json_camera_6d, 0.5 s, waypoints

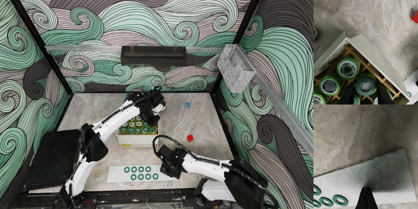R 58 367 804, -19 59 79, 90 42 -9, 0. L -24 100 832, 17 48 86, 72 54 -44, 30. Camera 865, 2 -65 -76
{"right": {"position": [0.058, 0.367, 0.804], "rotation": [0.386, -0.691, 0.611, 0.902, 0.420, -0.094], "gripper": 0.000}, "left": {"position": [-0.024, 0.100, 0.832], "rotation": [0.672, -0.697, 0.249, 0.720, 0.536, -0.440], "gripper": 0.030}}

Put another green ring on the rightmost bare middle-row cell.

{"right": {"position": [0.072, 0.381, 0.806], "rotation": [0.386, -0.681, 0.622, 0.913, 0.377, -0.154], "gripper": 0.000}, "left": {"position": [-0.025, 0.099, 0.830], "rotation": [0.669, -0.702, 0.243, 0.721, 0.534, -0.442], "gripper": 0.029}}
